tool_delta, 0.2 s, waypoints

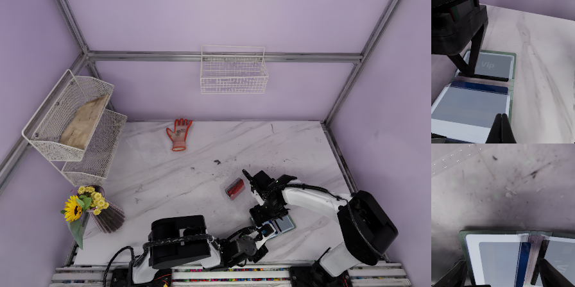R 202 859 314, -5 100 -4, 92 6 39, 76. L 199 865 248, 78 43 46, 51 0 -86, 0. Camera 889, 1 78 63, 100 -1 0

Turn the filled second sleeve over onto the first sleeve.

R501497504500500502499 L489499499500496502500
